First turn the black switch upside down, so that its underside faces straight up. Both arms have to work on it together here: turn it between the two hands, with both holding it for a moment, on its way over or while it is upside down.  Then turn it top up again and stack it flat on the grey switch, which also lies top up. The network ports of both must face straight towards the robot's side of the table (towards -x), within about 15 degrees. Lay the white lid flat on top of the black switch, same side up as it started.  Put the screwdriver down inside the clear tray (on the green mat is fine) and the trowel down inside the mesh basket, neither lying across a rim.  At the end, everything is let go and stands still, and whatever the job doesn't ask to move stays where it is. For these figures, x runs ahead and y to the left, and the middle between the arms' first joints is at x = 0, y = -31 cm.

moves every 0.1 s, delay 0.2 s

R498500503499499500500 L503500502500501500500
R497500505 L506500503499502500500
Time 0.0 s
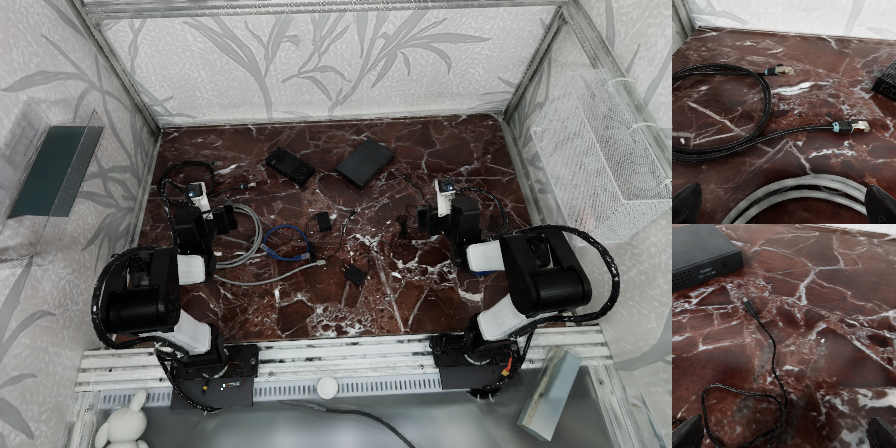C562 R565725383488553584598493518093 L415717380489541591599497513093

R490498517495496499484 L518501510498506501492
R484495530493493499484 L528501517497510502492
R478494539490491498471 L538499523496513503484
R474499537487489498479 L540499524496515504488
R472507530484488497489 L540501522495515504494
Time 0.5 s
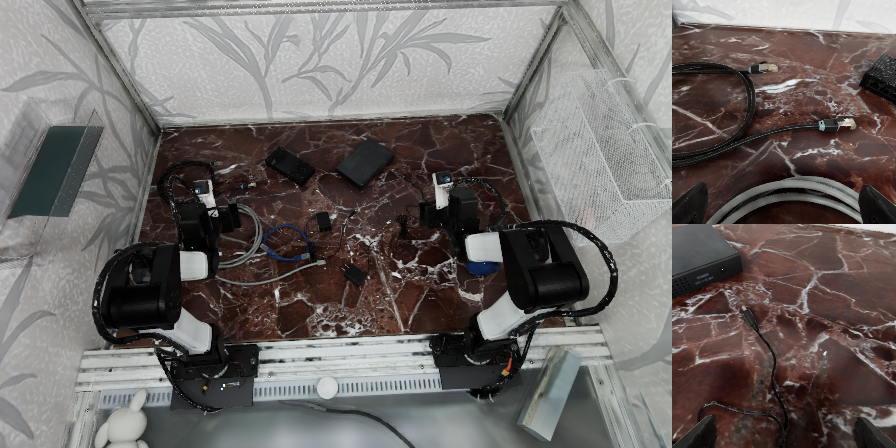C562 R563722391487556582598493520068 L421718384496544590600498506081

R473510527483487497478 L540504520494516504488
R473510526483487497479 L541505520493516504488
R472509526483487497489 L542505520493517504493
R472508526483487498479 L543505520494517504489
R472508525482487498479 L544506519493517504489
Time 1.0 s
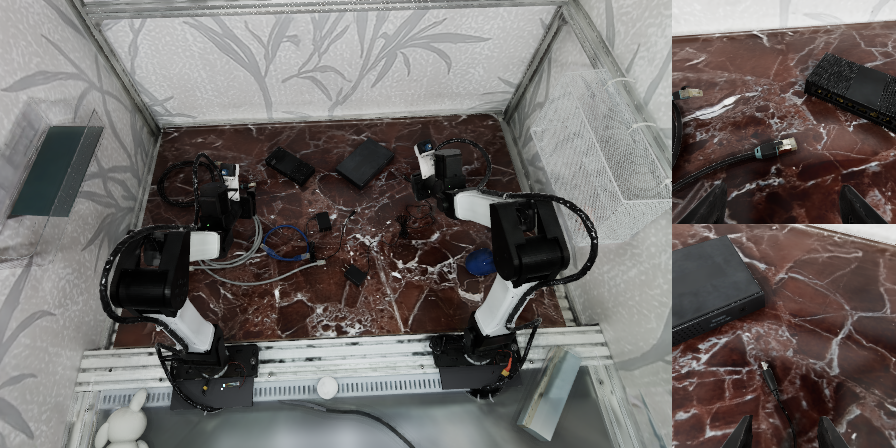C562 R554721407480568571594493533037 L437718395511549586599501487064

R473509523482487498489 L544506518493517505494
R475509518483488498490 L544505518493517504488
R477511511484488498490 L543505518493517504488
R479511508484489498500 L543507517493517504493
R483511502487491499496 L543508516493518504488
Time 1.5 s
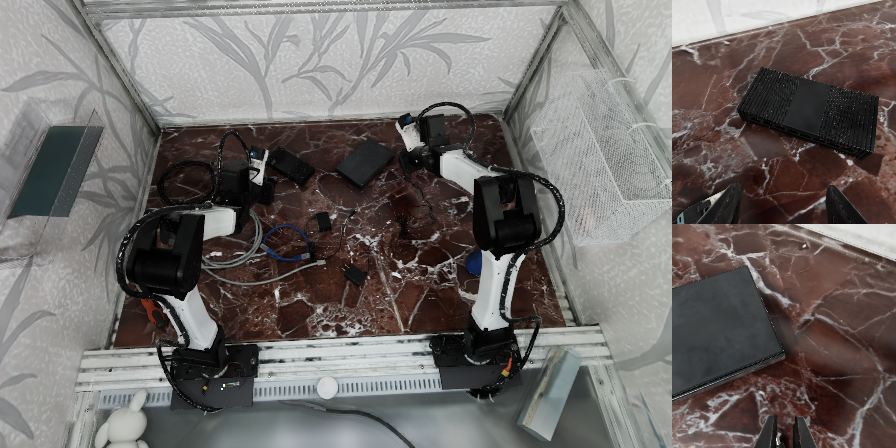C562 R545720422475577558589496544003 L453718405525555579595502468042

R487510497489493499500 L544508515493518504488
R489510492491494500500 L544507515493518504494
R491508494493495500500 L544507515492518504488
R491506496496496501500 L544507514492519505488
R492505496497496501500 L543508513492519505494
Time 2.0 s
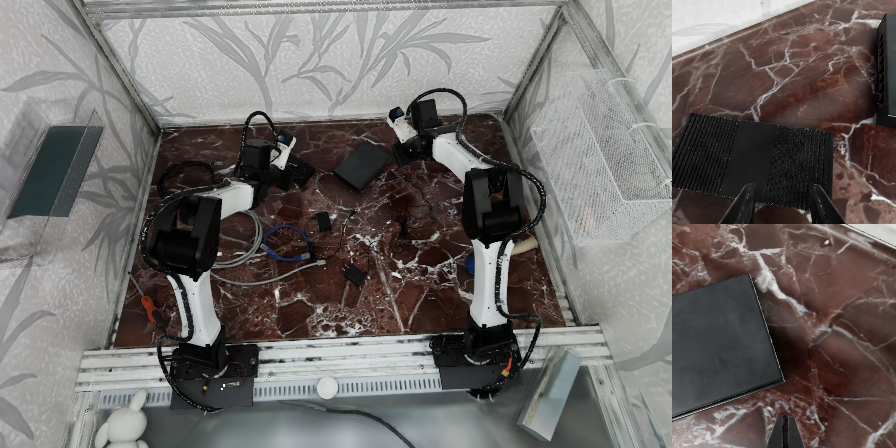C562 R542721424474583549587498549000 L469719415538561569586503450026

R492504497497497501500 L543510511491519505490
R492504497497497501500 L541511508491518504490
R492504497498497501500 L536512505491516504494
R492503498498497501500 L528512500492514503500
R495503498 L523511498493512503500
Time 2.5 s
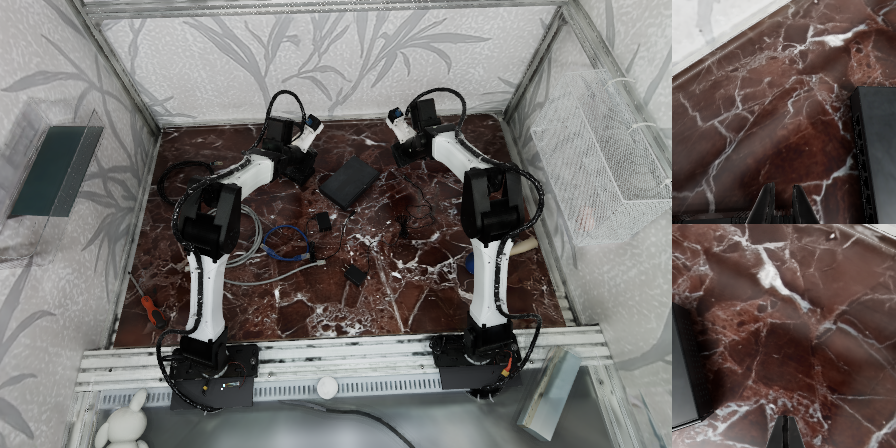C562 R541722424473584547586499551000 L485720425548567557575503434010

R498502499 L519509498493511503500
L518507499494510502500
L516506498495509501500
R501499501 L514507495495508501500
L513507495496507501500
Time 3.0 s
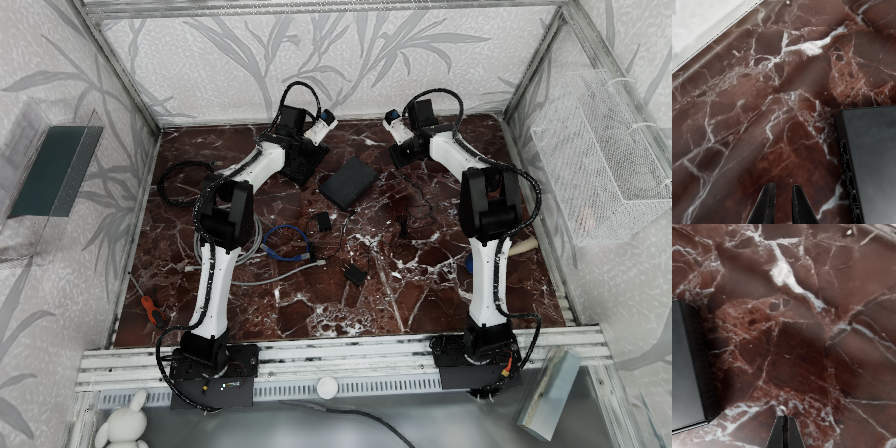C562 R540722423472585545585500552000 L491721428551570549568501427010

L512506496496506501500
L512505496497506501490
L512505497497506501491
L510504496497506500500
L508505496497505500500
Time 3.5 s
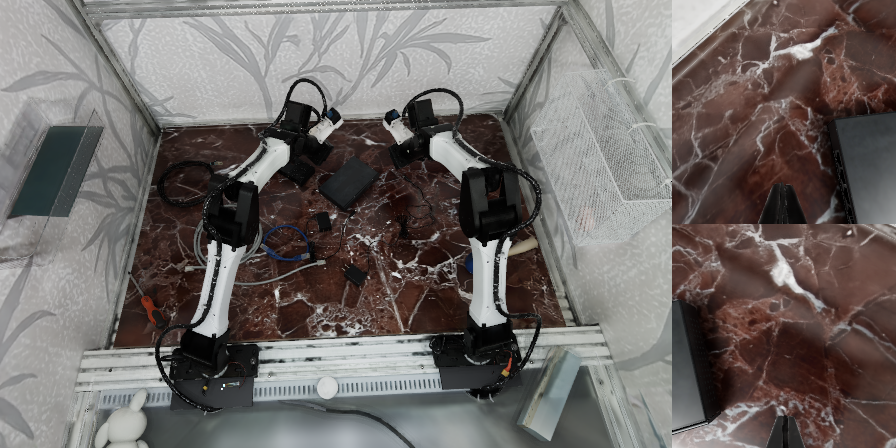C562 R540722423472585545585500552000 L494722429552572546565501424000

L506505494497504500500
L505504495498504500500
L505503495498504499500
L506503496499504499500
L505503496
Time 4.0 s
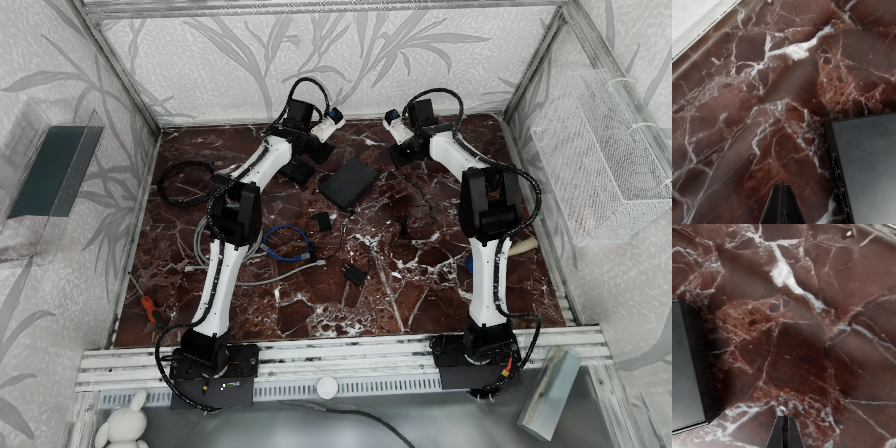C562 R540722423472584545585500552000 L495722429553573543564500423000

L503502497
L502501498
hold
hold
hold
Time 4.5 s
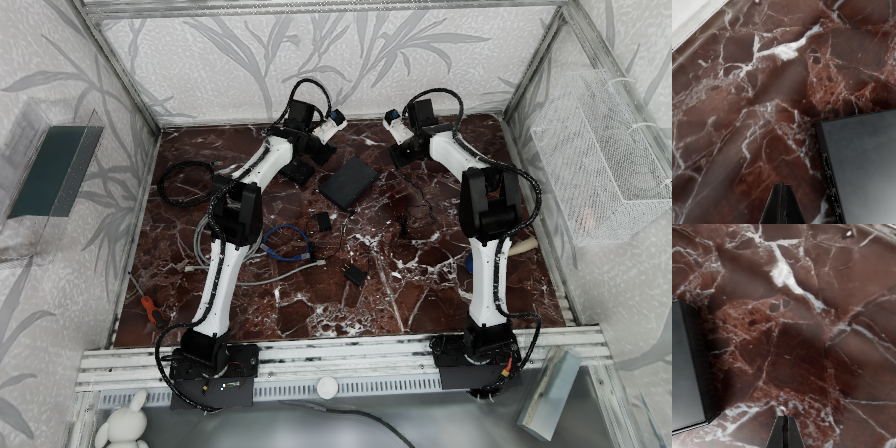C562 R540722423472584545585500552000 L497723428555573541561499421000

R499499499 L499500499
R498499497 L497500497499499501500
R494499491 L494500490498499503500
R489499485 L490500484497499504500
R484499477 L485497477497499506500
R481492474 L483483476499499506500
R480481476505501501500 L483469478502499506500
R481476480507502501500 L483464480503499505500
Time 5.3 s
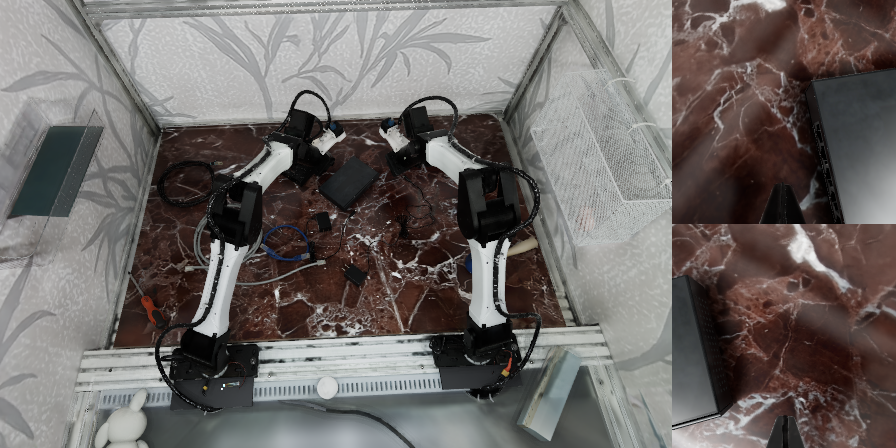C562 R536728416472587540584502554000 L494732420551579533561494421000

R483479481507503501500 L482470478502499506500
R484484480506503501500 L481479475500499507500
R487491483504503501500 L482487478500499507500
R489494486504503501500 L484491481500499506500
R494500494505503501500 L489497488501499505500
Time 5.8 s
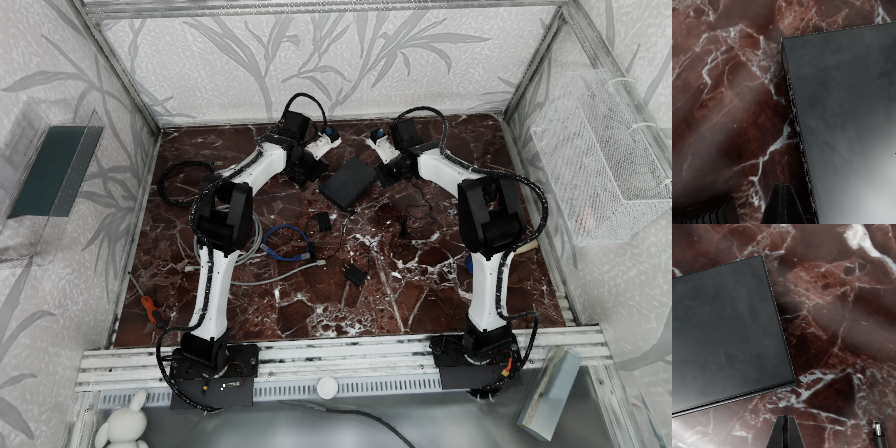C562 R529725406471586541583502555000 L489726412547583531561495421000

R498504497505503500500 L492501493502498503500
R499508501505503501500 L495504497504498502500
R499511503505503501500 L496506501505498501500
R499515502504502501500 L498505504506498501500
R498520501 L499504506506498500500
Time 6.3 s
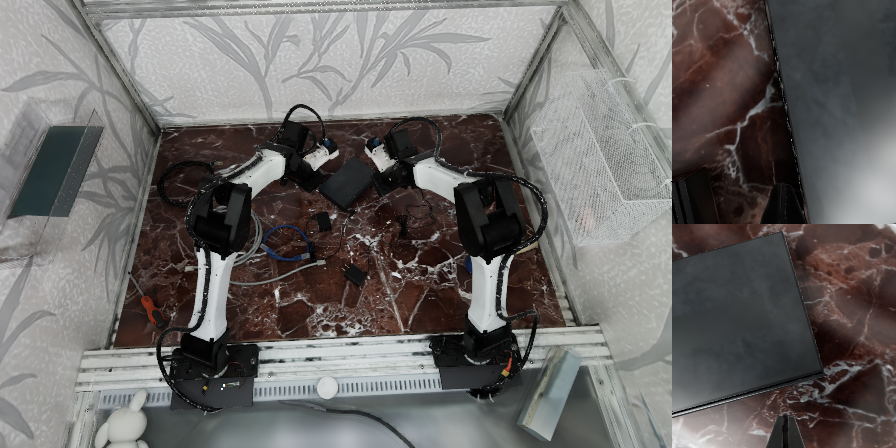C562 R528728404471585544584501554000 L487733406544586528561494421000

R497519502 L501503503505498500500
R496516503 L502502499504498501500
R496509506501499499500 L503500493503498501500
R497504510501498499500 L503498489502498501500
R497500517502495500500 L504496481501497501500
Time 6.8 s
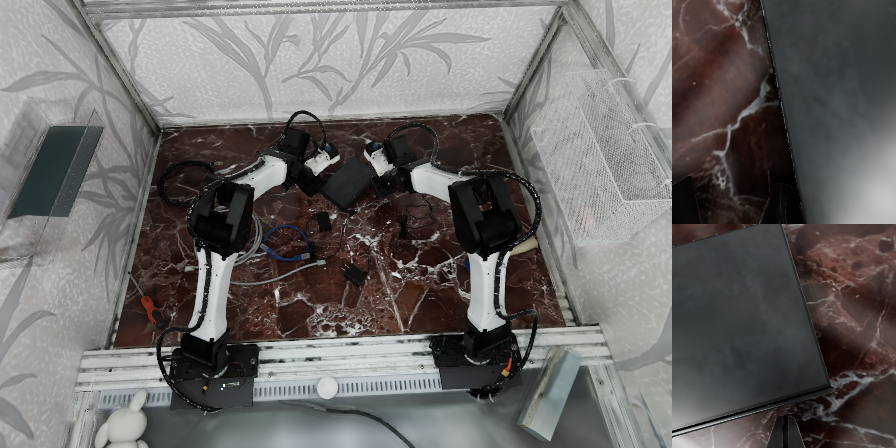C562 R527734405471585544584501554000 L488735407545584531560497420000

R499498519502492500500 L507496473500497501500
R499499518501489500500 L511496468499497501500
R498499517500488501500 L515496467499497501500
R496500515500487501500 L517495471499497501500
R493501513499486501500 L517495473499496501500
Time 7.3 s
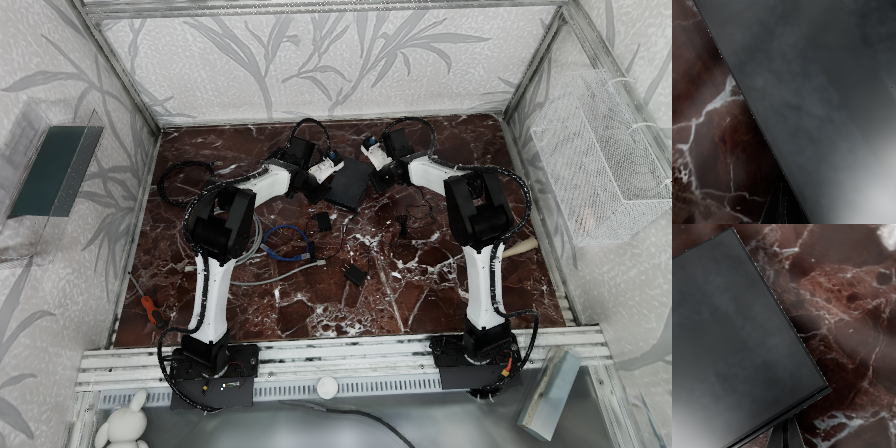C562 R526734413468584544580499560000 L492735400544584533561499421000

R491503511499485500500 L518495476500496501500
R489503510499485500500 L519495478501496501500
R488503508499483499500 L521494481502498502500
R486503506499481499500 L522494484503500502500
R485504505500479498500 L523494488505502502500
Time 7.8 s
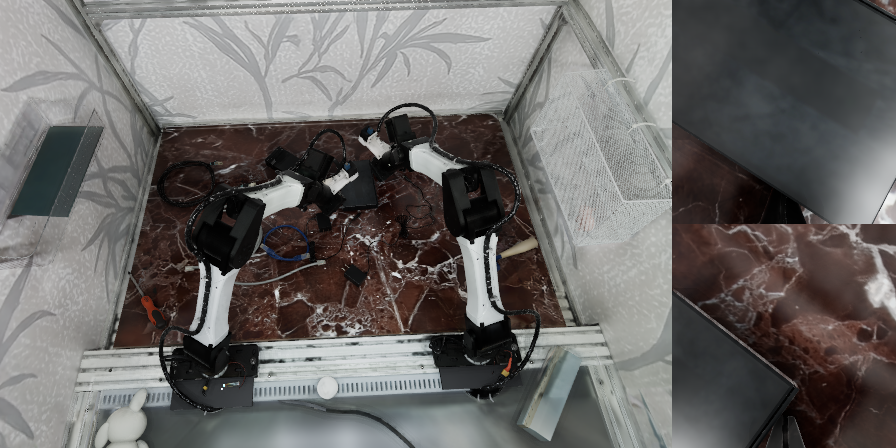C562 R525733422463584541571497571000 L502735391543584533561500421000

R485505502501477497500 L523494492506503502500
R484506499502476496500 L524493498509504501500
R483506498502475495500 L526493503511505500500
R481506496503475496500 L527493509514505499500
R478506494504474497500 L527493513515506498500
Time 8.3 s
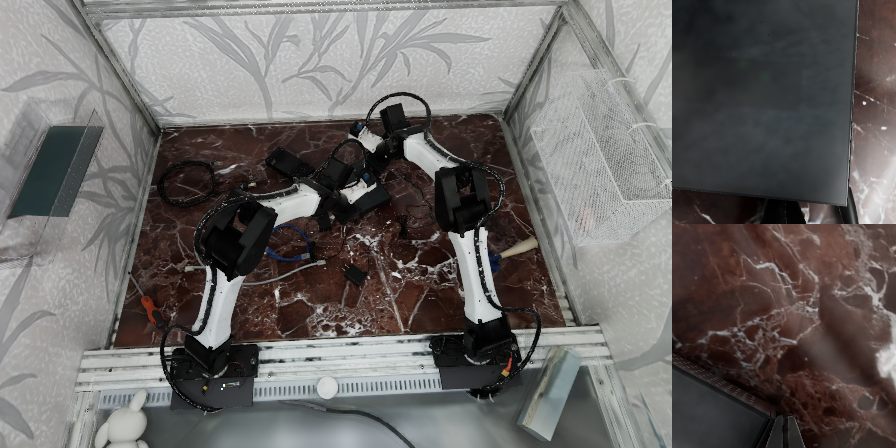C562 R519733428457583536551490585000 L513735385544584532554504416000

R475506489504474499500 L527493515516506497500
R473506487505474501500 L527493518517506497500
R470507484506474502500 L526492521518506497500
R469507482506474503500 L526492523518506497500
R468507482507474503500 L523492525517505497500
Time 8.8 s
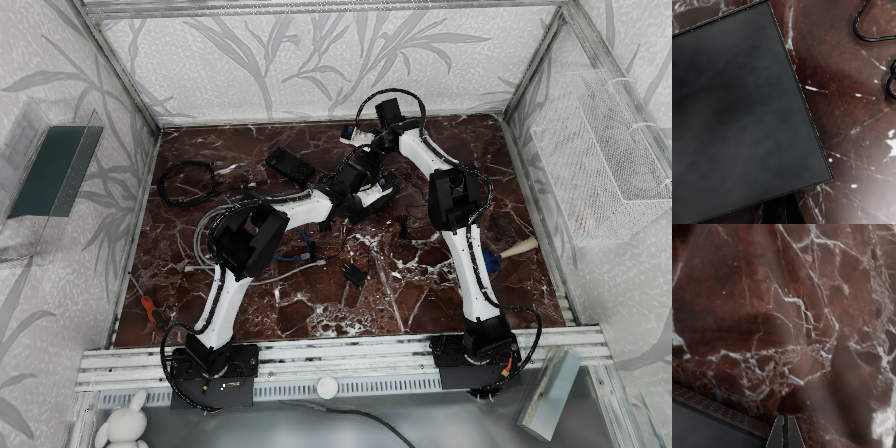C562 R514732430450580532526479594000 L523735387549578538545515412000

R468508481507474504500 L521492528517503497500
R471508482506477504500 L517493528515501497500
R473508482505479504500 L514493528513500497500
R478508485502484503500 L509493523510498497500
R483508487500489503500 L505493519508497498500
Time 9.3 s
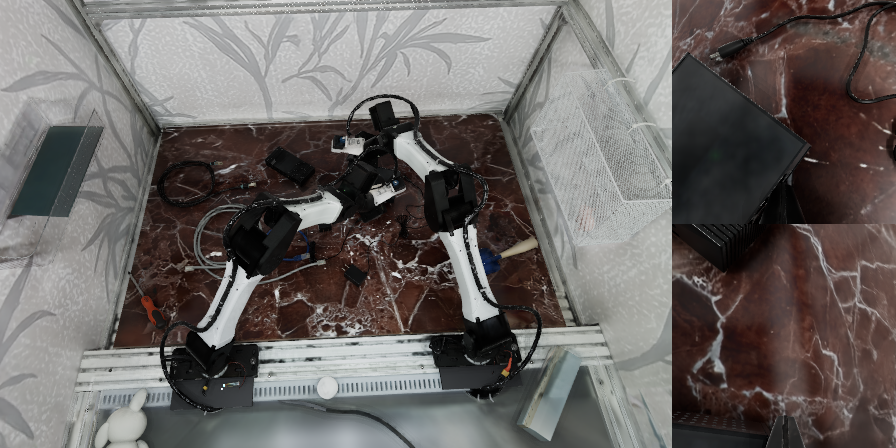C562 R505731427440575527502467595000 L532735393556570544537526411000

R487505492499494505500 L501493514507497499500
R489501496498498507500 L499493513506496499500
R490495501498501510500 L499494512505496499500
R491490506497504513500 L499494512505496499500
R493483505495507514500 L499493512505496499500
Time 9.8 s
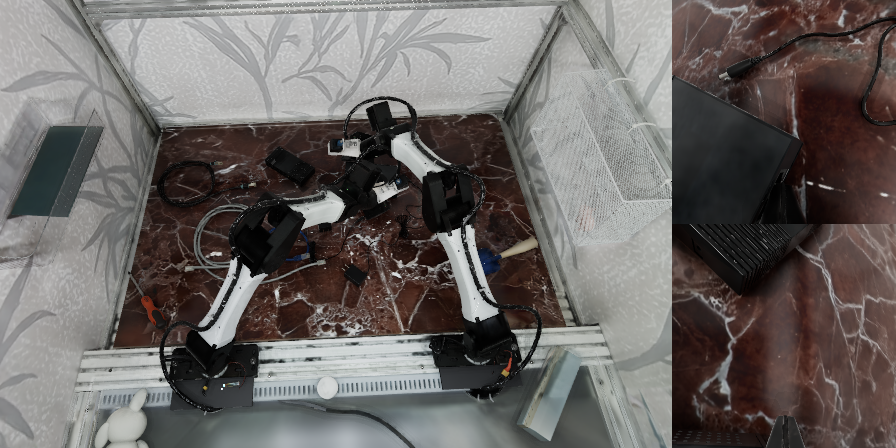C562 R502730427435571526497464593000 L534735395556569546537529412000

R495479502493507513500 L498494512505496499500
R496478499493507511500 L499494510504497499500
R499475498494506510500 L499494508503498499500
R500472498495505509500 L500494505
R500468498496504508500 L501495503
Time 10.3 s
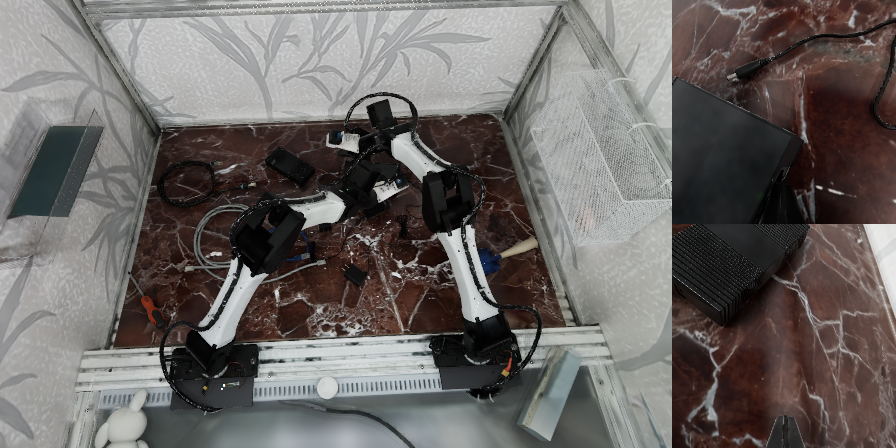C562 R499727428429566527508470595000 L534735397555568549538531413000

R500464498498503507500 L501496502
R499463498499503507500 L501497501
R499462498499502507500 L500497501
R499463497499502506500 L500499500
R500465497499502506500
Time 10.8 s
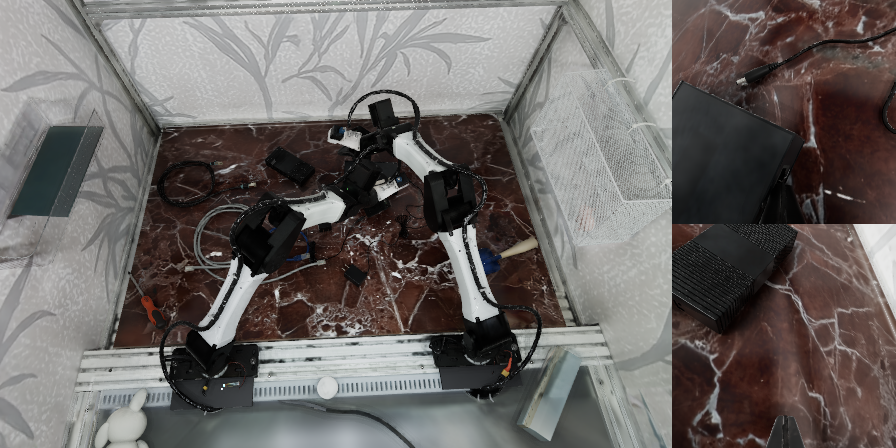C562 R500724429428564527514475596000 L534734398555567550539532414000

R500468497500502505500
R500469497501501505500
R500471497501500504500
R500475497501500504500
R500478497500500504500
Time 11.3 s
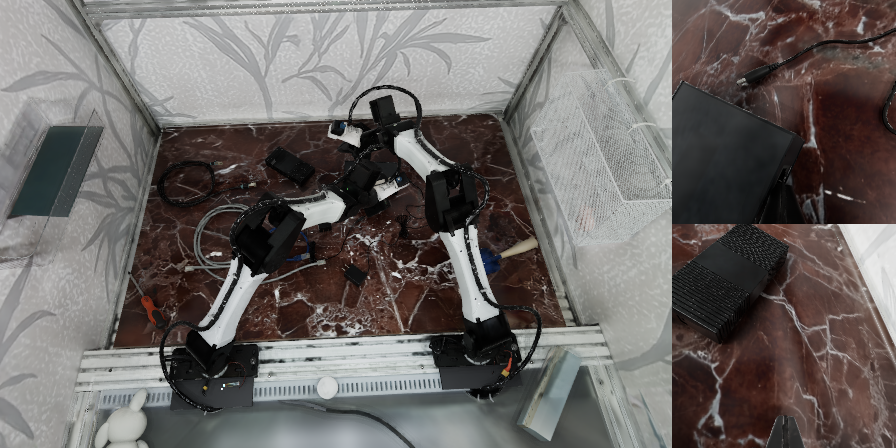C562 R500721429427563528516476596000 L534734398555567550539532414000

R500478497500500503500
R500481497
R500486497
R500495497
R500504497
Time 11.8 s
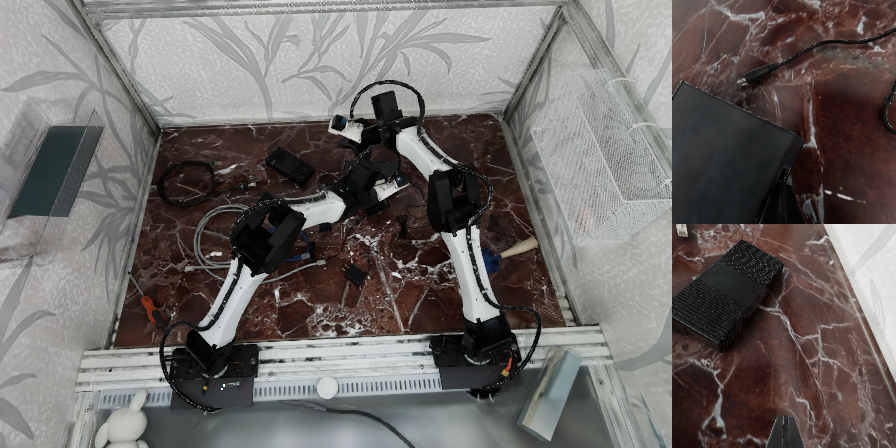C562 R499715429425560529517475595000 L534734398555567550539532414000

R501509498
R501508499
R500505500
R500505501
R500505501
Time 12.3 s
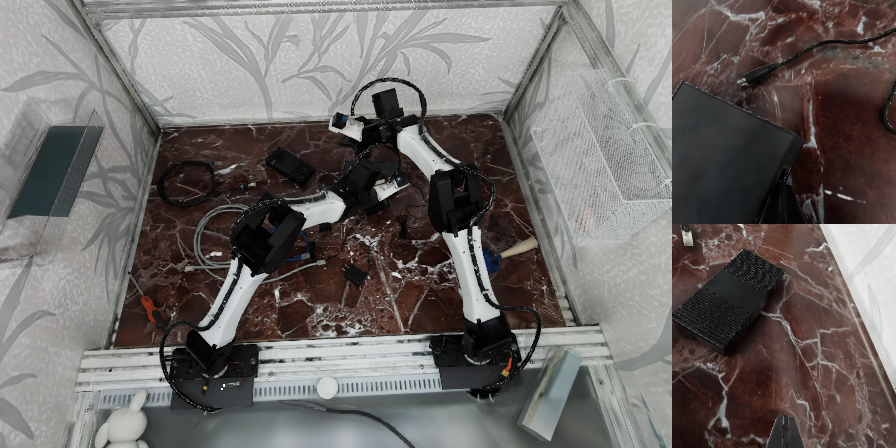C562 R500714428425560528517477596000 L534734398555567550539532414000

R500505501
R500504501
R500504501
R500504501
R500504501
R500504501
R500504501
R500504501
R500504501
R500503501
R500502501
hold
R500498501
R500498501
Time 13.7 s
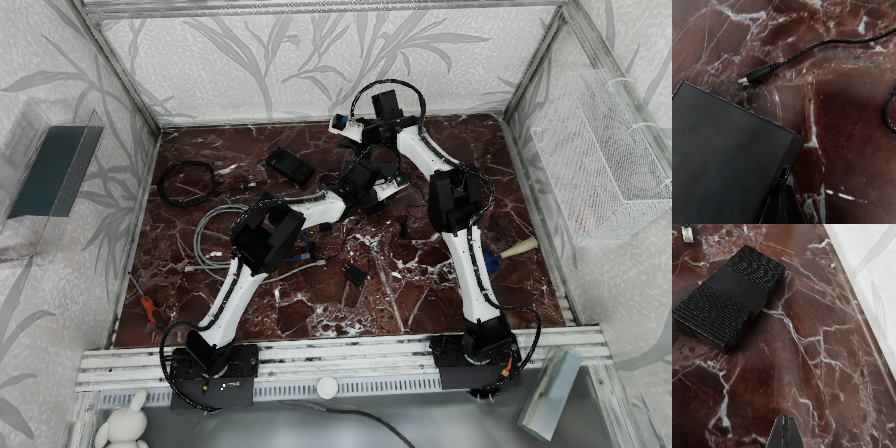C562 R500716428425561527517477596000 L534734398555567550539532414000

R500498501
R500498501 L500498499
R500498501 L499497498
L497493496
L495488494
L491479490
L487470487
L482461486500500499514
R499499500 L477459486499500500505
R497499499501500500514 L468467486498499500506
R494498497501500500508 L462476486496499499500
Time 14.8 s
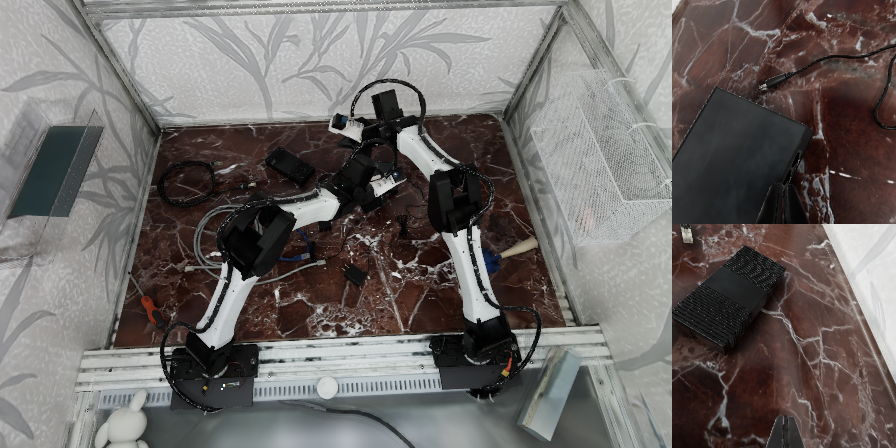C562 R500715428425561528517477596000 L529722397556564553541534416008

R494498497501500500505 L467490485495500500505
R491497496500501501509 L466496486494500499510
R486496493500500501512 L465498485494500497510
R482495490500500501507 L461497484495500495506
R479493488500500501516 L460492488497499493512
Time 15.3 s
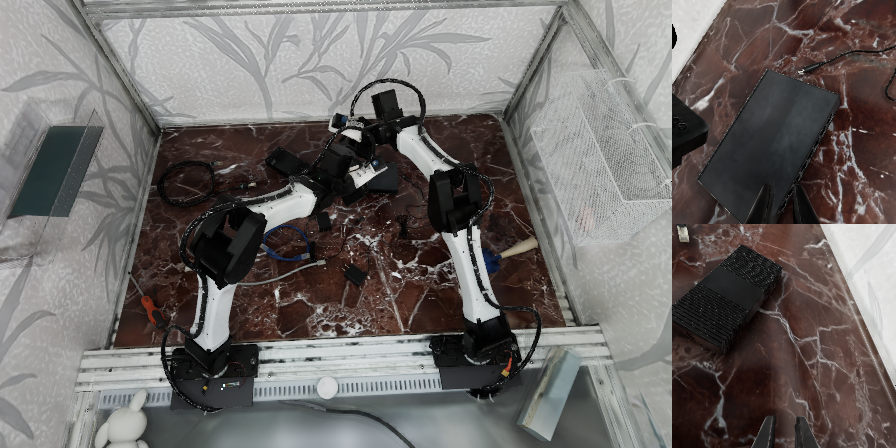C562 R499716428426561528517476596018 L514714395555564554546531417016

R479491488500501501515 L463487491498499492512
R480486489501501501508 L464487491498499491507
R486482493 L479491491498500493500
R487480494502503502514 L478493490498500493512
R487479494502504503514 L475494489497500492512
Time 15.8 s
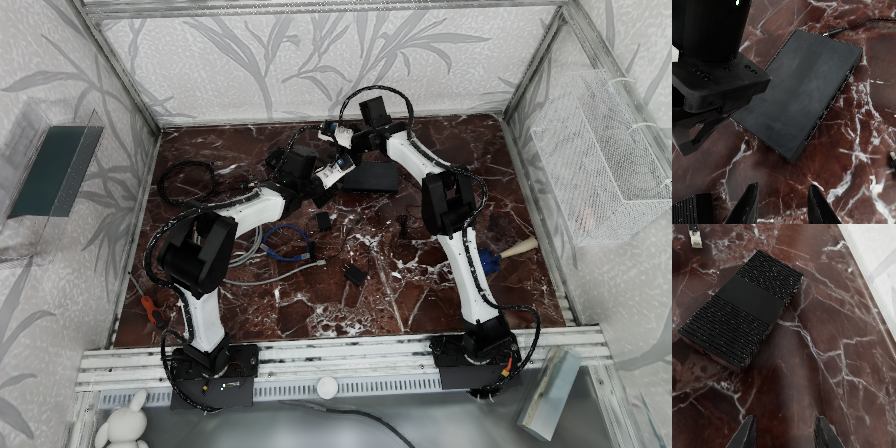C562 R492719424426562526516479596033 L496711394555561557554527420028

R484479492501505503508 L466494487496500491507
R486477494502504503500 L475493490497500493500
R484478494501507504513 L476492491498500492512
R485481494500510505513 L476494488497501492512
R485483494499512506507 L468496485496500491506
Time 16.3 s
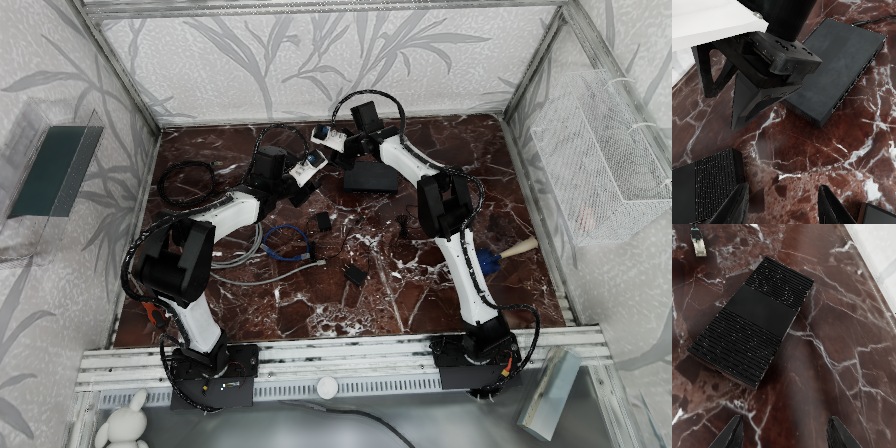C562 R487719421427563527520481596053 L482708395556557560560523423044

R487480497501510505500 L476497489497500493500
R486480499501511506512 L477496489497501493512
R486480499500514507512 L477496488497501492512
R485482497499516508507 L470496486496501491507
R488480498500512507500 L477498488496501493500
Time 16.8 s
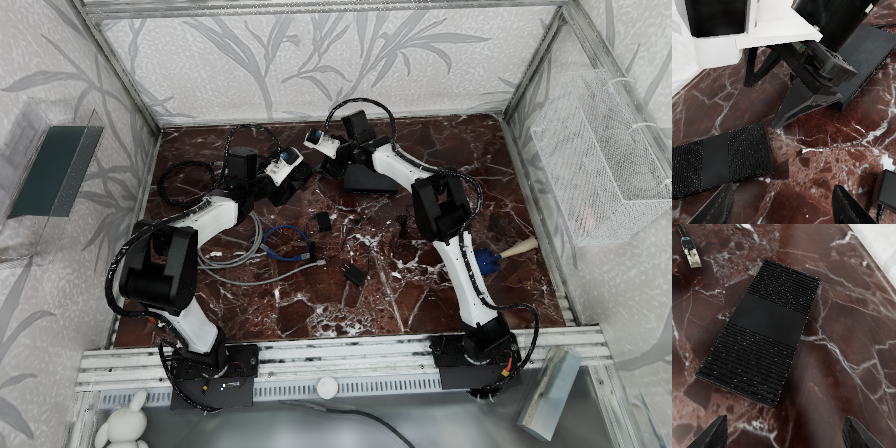C562 R483723418430564533532487594071 L469705393557553562564517426061

R487479499501513507512 L479497487496502493512
R487478501500514508512 L478499485496502493512
R486481499499516508506 L471499484495502492506
R487479499501512507500 L478502485495502494500
R489479499501511507508 L481503484494503493512
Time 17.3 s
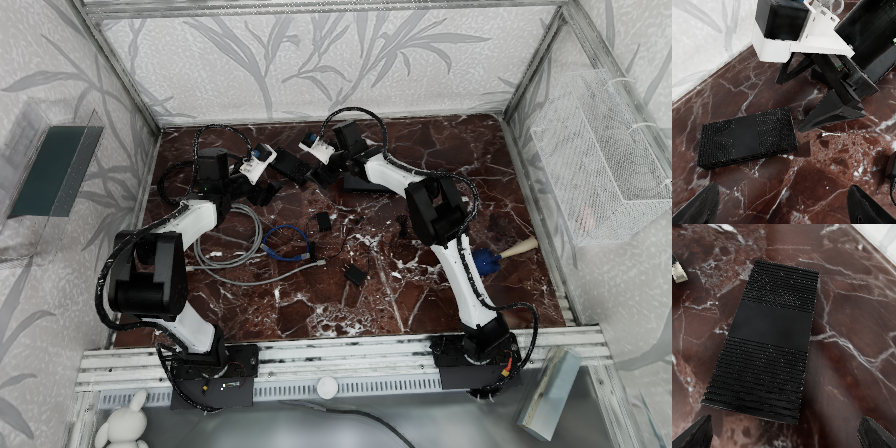C562 R479726416434564539547495588083 L454701393557548567571513430073

R491478500501511507508 L482504482493503493512
R492479501501511507500 L479503482493503492507
R492478500502510506500 L481503483494503493500
R492477500503507506500 L488503484494504493508
R494476500504505505500 L495503485495505494508
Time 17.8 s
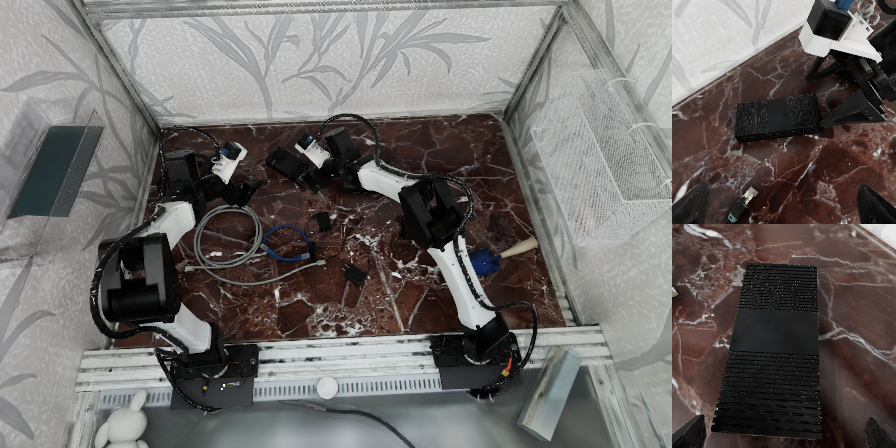C562 R476728415437564544557500582091 L439700393556545569575508434084

R496476501504504505500 L496502486495504494500
R497476502504503504500 L498501488496504495500
R496475501504502504500 L500501489496504495500
R495475500505502504500 L501500490496504496500
R495477500504501504500 L502500490496504496500
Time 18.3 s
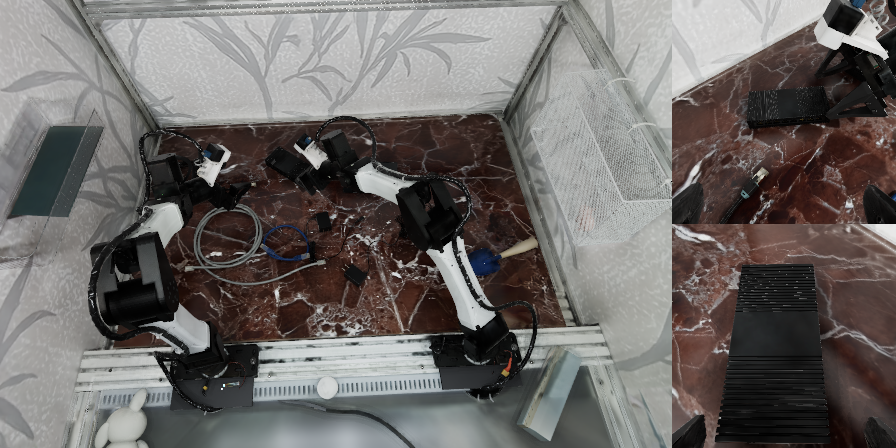C562 R476728415438564546560501580091 L434700391557544569576504435091

R496483501504501503500 L502499491497504496500
R498492501 L501500491497504495500
R500501501 L503500491497504496500
R501506499 L506501492496504496500
R501505499 L509502492496505496500
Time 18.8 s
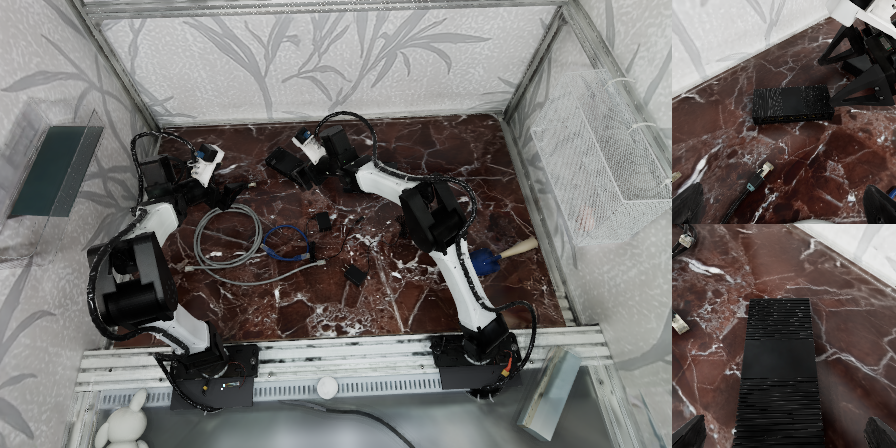C562 R474721415436559550561500579091 L431699390557544570576503436091

R501505499 L509502492496505497500
R501505499 L509503492496504497500
R500505499 L509504492496504497500
R500504499 L508504493497503497500
R500504499 L506503494498503498500
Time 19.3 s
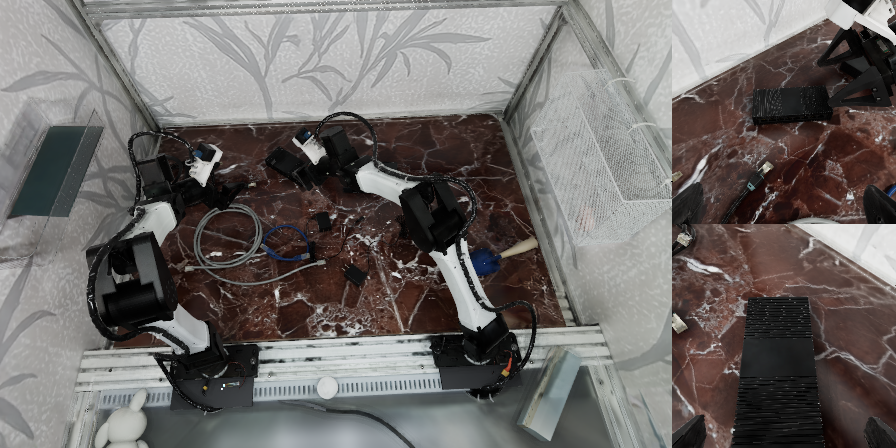C562 R474721415436559550561500579091 L431699390559544568575501434091

R501504499 L504502496
R500504499 L502502497
R500504499 L501502499
R500504499
R500504499
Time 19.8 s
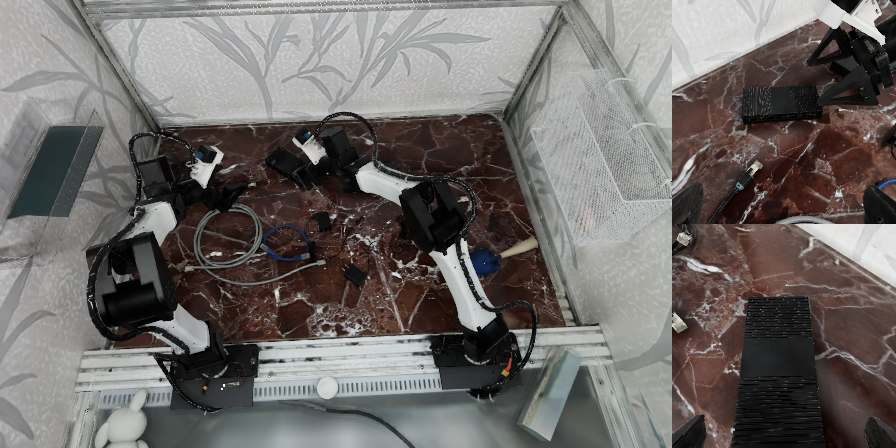C562 R474721415436559550561500579091 L432699389561544566574498433091

R500503499
R500504499
R500504499
R500503499
R501503500
R501503500
R501503500
R501503500
R501503500
R501503500
R501502500
R501502500
R501502500
R497505501
R494509503499499500500
R489515505
R484515508500498501500
R482509508501497501500
R485499506502497502500
R488496504503498502500
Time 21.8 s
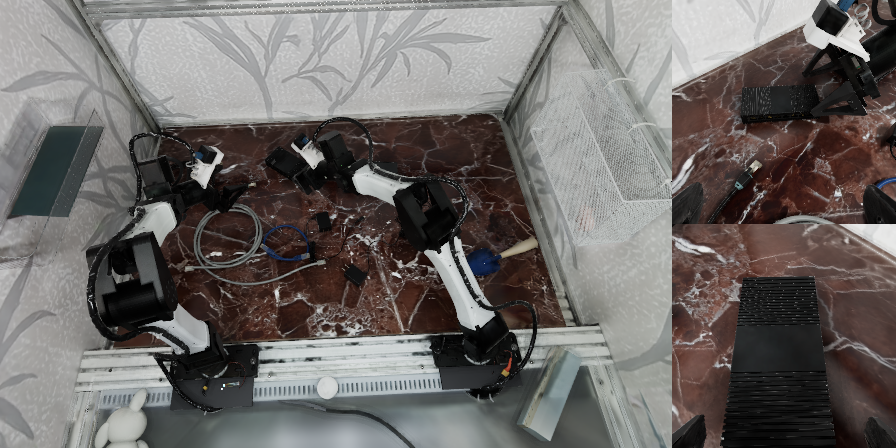C562 R472730416437562547561501579091 L432699388561544566574498433091

R490496504503498502500
R490498504503498503500
R490499505503498503500
R490497505503498503500
R489494507504498503500
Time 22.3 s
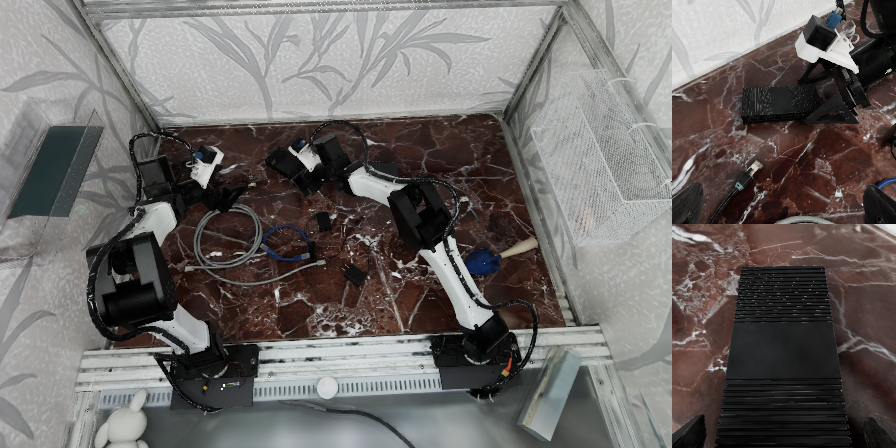C562 R471734416438563546560501580091 L432699389561543566574499433091

R489495506504498504500
R490495505504498503500
R491495503503499503500
R491495503502499503500
R492495502502499502500
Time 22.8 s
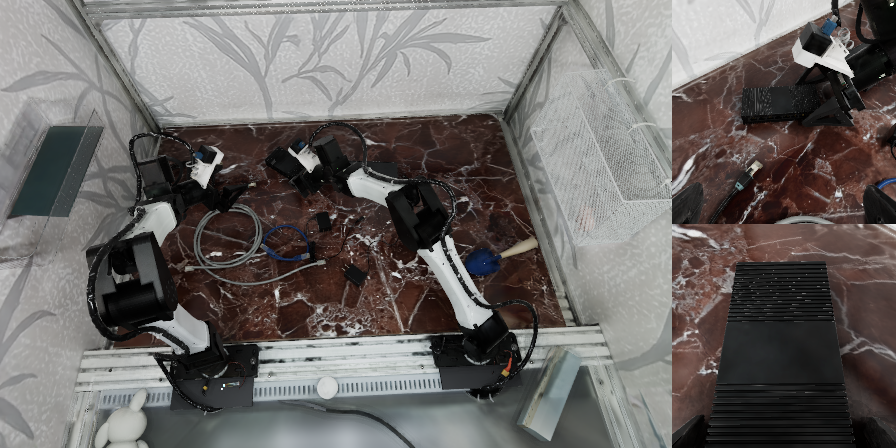C562 R470735417437562547560501580091 L432699389561543566574499433091

R492495502502498502500
R493495502502498502500
R493495502502499502500
R495495501
R496495501
